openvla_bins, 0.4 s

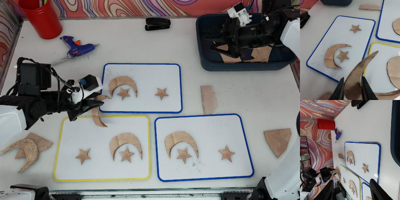R 185 -175 675, -79 -1 61, 56 38 73, 58. L -161 -1 678, 69 -7 72, 37 89 -28, 26. Camera 718, -1 -45 -89

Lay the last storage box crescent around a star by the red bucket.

161 119 140 130 154 117 153 123 142 124 132 106 161 40
